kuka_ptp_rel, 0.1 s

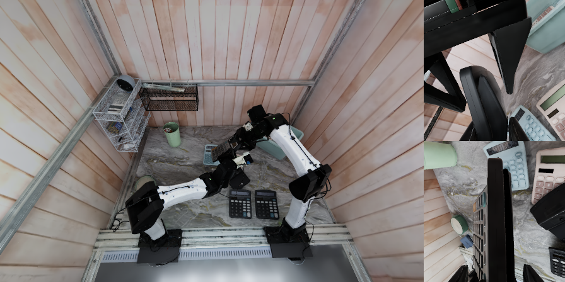R joints 24 107 117 -75 -27 48, 361 -68 271, 16 57 -81, -27 -76 -59, 49. L joints -60 92 60 19 -39 46, 324 -48 258, 92 -34 -18, -34 -49 -81, 27. Camera -120 66 893, 63 -2 -78, -3 -100 0

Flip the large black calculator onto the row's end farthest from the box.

R: PTP_REL {A1 0.02, A2 0.16, A3 0.27, A4 -0.34, A5 0.22, A6 0.03}
R: GRIP(6.4)
L: PTP_REL {A1 0.05, A2 -0.03, A3 0.18, A4 -0.07, A5 -0.10, A6 -0.14}
L: GRIP(0.0)
